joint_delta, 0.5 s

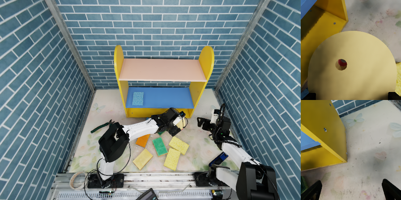R joints -10 65 23 8 -13 13, 332 -320 120, 84 9 -53, -9 -95 -31, 94. L joints -54 111 82 -22 -1 6, 298 -107 119, 38 -50 -78, -85 -52 -8, 83. Camera -118 59 894, 63 -1 -77, -1 -100 0

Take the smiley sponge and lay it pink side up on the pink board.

R518438645200311643500 L525313227830519668459
